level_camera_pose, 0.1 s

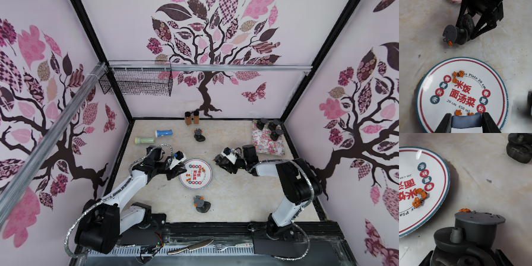R 150 845 465, -73 57 37, 46 1 89, 55. L -77 764 387, 80 54 27, 34 -4 -94, 29. Camera 903, 1 78 63, 100 -1 0
R537711366427557537546501589055 L481691347580554527534496406029

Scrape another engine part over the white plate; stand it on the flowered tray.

R538712366427557537546501589014 L481692346581554525533494406000
